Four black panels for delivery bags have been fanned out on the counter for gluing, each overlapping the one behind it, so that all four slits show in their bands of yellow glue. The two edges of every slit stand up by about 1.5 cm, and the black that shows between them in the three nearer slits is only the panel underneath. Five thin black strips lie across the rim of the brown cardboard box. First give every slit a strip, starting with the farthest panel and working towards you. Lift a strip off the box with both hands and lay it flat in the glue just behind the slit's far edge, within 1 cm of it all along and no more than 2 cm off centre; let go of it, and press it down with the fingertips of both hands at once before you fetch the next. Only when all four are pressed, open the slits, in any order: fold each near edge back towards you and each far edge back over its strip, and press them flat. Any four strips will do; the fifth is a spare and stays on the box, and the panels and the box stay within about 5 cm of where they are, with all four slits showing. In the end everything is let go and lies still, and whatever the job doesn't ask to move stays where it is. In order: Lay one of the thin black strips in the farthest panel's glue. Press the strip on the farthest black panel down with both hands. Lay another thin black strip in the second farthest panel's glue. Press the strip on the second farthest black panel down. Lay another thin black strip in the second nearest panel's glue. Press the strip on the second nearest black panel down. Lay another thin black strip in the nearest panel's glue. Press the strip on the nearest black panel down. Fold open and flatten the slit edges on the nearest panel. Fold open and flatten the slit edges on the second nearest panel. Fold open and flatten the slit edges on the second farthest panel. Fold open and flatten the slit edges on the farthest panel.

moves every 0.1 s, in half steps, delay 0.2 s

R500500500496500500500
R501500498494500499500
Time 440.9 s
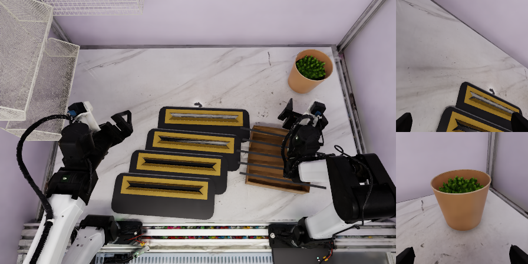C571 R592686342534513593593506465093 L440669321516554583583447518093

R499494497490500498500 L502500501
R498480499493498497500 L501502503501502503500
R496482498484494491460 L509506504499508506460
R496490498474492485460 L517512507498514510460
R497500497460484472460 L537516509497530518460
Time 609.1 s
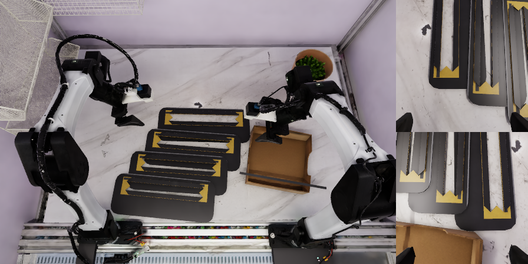C571 R548683320446584503504499600093 L457683335560580497497498400092

done
